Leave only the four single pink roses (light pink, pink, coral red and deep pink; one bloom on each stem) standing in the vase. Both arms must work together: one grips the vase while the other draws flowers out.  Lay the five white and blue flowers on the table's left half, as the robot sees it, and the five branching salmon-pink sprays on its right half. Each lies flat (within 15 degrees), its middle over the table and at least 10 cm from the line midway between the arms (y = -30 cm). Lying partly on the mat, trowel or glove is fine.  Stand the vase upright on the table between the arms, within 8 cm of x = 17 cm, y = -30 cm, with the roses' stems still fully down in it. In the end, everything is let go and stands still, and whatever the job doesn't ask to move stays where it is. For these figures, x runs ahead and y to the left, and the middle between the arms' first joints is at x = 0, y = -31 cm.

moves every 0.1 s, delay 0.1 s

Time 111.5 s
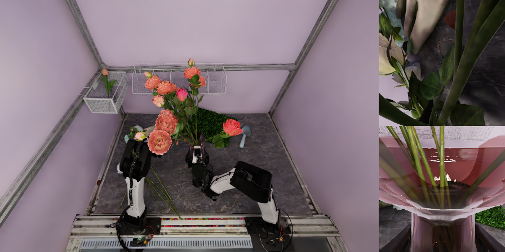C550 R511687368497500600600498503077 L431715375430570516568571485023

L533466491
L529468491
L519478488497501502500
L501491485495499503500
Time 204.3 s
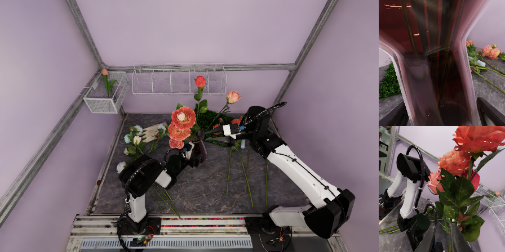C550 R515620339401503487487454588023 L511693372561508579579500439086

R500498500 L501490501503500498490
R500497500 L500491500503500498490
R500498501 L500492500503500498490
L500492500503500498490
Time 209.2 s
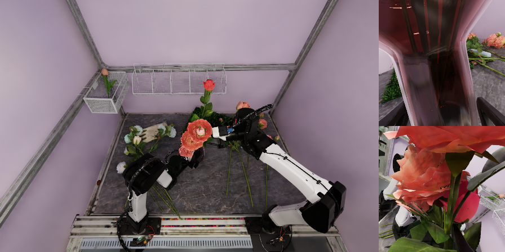C550 R506622339401504487487453587023 L510697373560509579578515439086

R497499501500501500491
R497499501499500500481
R497500500499500500486
R497500500
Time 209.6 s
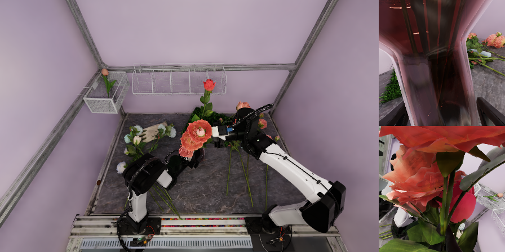C550 R506622338401504487487454588004 L510697373560509579578516439086

hold
hold
hold
R507497499501499502498
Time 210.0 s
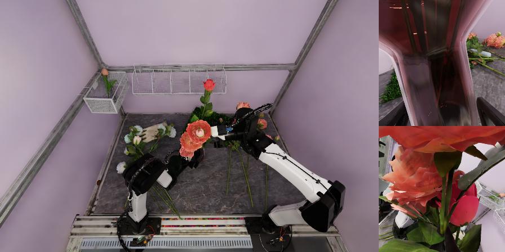C550 R505622338401504487486454588003 L510697373560509579578516439086

R514494498501498505498
R520488496501497506498
R524483492501496507498
R522472486502497506498
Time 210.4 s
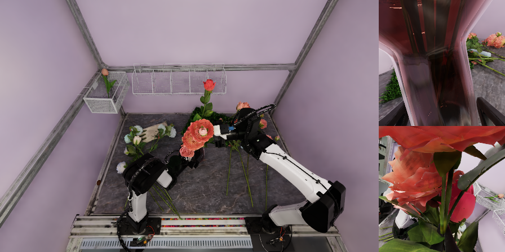C550 R508620339401500486487455588003 L510697373560509579578516439086

R520464480502497505498
R519454474503498505498
R520445472503499504498
R517459478501499503498
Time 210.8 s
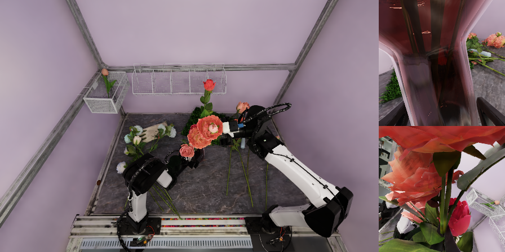C550 R512609334402495483487452587003 L510697373560509579578516439086

R512477485
R507495493
R504502498
R504502498
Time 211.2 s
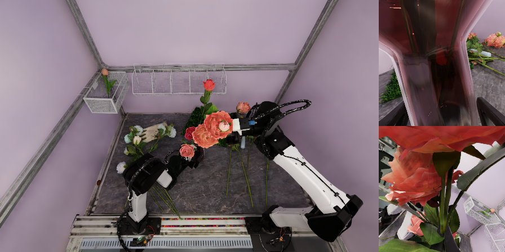C550 R514602331402493482488450585003 L510697373560509579578516439086

R504502498
R504502498
R504501498
R503501498
R501501498
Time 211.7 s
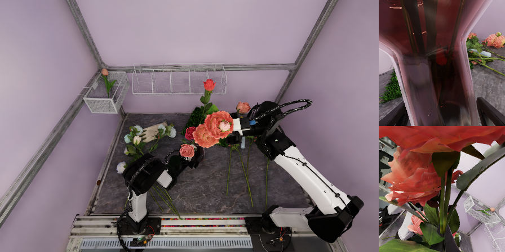C550 R515602331402494483488450586003 L510697373560509579578516439086

R500502500
R500502500
R499502500
R499502501
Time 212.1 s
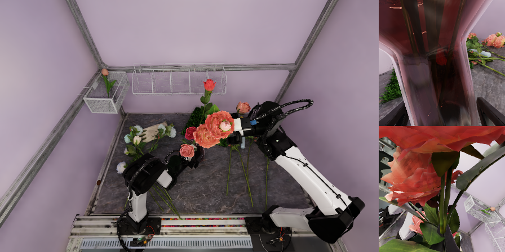C550 R515602330402494483488451586003 L510697372560509579578516439086

R499502501
hold
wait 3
R505483491501500501499
R511466483502500502499
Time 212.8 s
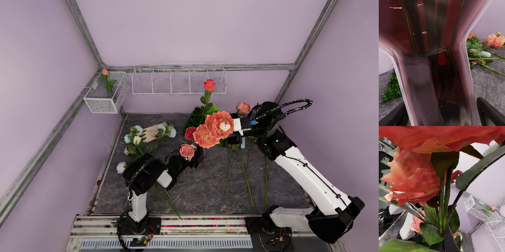C550 R515603331402494483488452587003 L510697372560509579578516439086

R517450474503500503499
R522439467504500504499
R525442465503500504499
R524449467501500503499
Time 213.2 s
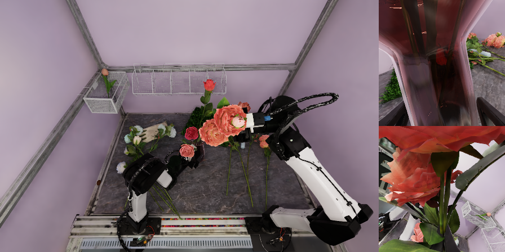C550 R521585322402491482489447584003 L510697372560509579578516439086

R524456470499501503499
R524458471499500502499
R522456472
R520452472498500501499
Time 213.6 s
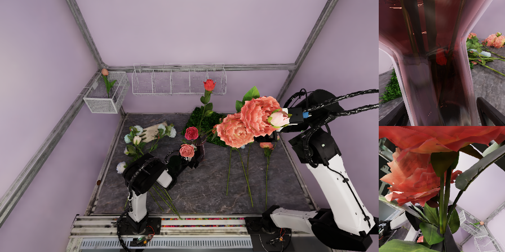C550 R529569311403487482492443582003 L510697372560509579578516439086

R511470483496500499499
R503493498493500497499
R496508510492501496499
R496508510493501497499
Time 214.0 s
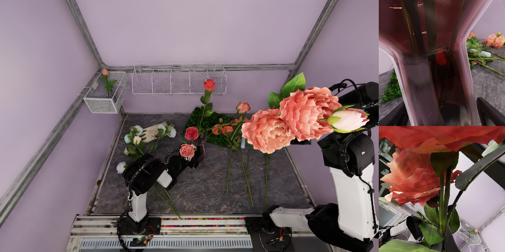C550 R534560304403485481493441581003 L510697372560509579578516439086

R496506509495501498499
R496504508496501498499
R497503506
R499501504
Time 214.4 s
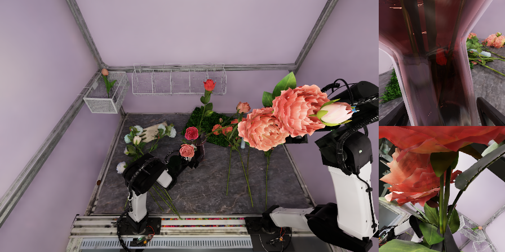C550 R532562306403487481491446584003 L510697372560509579578516439086

R501498501
R501497500
R503495496503501502499
R502496496503500502499
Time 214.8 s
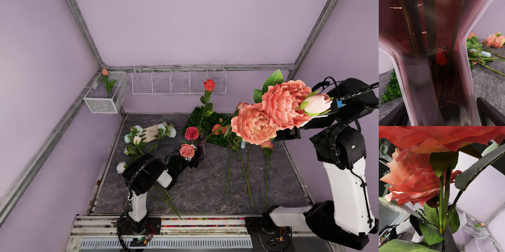C550 R531563308402488482491448585003 L510697372560509579578516439086

R502497497
R501498498
hold
R499501501
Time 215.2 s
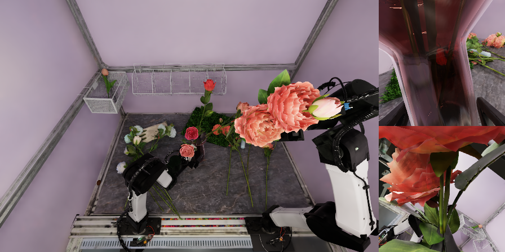C550 R532562307403486482492445583003 L510697372560509579578516439086

R498501502
hold
hold
R507493499494505502499
R516485497488509505499
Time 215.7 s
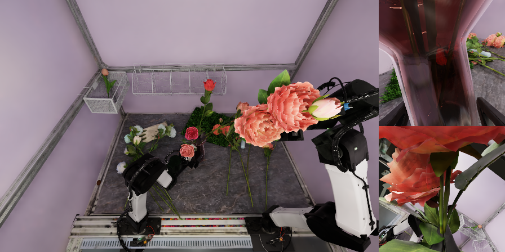C550 R532562307403486482493446584003 L510697372560509579578516439086

R521489503484514506499
R525495508482517506499
R523506516481518504499
R519513524480518503499
